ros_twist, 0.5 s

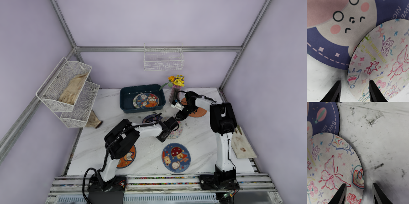R 419 -130 21, -1 52 -85, 76 -55 -35, 39. L 288 -21 24, 36 -10 -93, 68 -65 33, 39. Camera -131 58 877, 64 -1 -77, -2 -100 0

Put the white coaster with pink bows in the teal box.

right_twist: {linear: {x: -0.023, y: 0.019, z: 0.006}, angular: {x: 0.00, y: -0.01, z: 0.01}}
right_gripper: {position: 0.039}
left_twist: {linear: {x: 0.027, y: -0.025, z: 0.006}, angular: {x: 0.00, y: 0.00, z: 0.00}}
left_gripper: {position: 0.038}
